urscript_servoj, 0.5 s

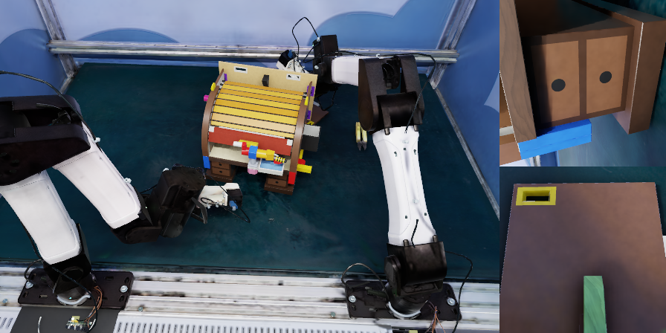R joints 12 143 114 -21 -27 -29, 584 -112 23, 44 54 -71, 77 -64 -1, 30. L joints -62 93 14 52 -50 71, 253 102 63, 94 -15 -31, -30 8 -95, 0. Camera -296 -34 686, 67 3 -74, 4 -100 0
servoj([0.2018, 2.5041, 1.9876, -0.3738, -0.4645, -0.5076]) # right
rq_move(176) # right
servoj([-1.0744, 1.6163, 0.2478, 0.9079, -0.8677, 1.2318]) # left
rq_move(255) # left

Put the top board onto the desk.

servoj([0.2032, 2.5064, 1.9952, -0.3647, -0.4588, -0.5065]) # right
rq_move(178) # right
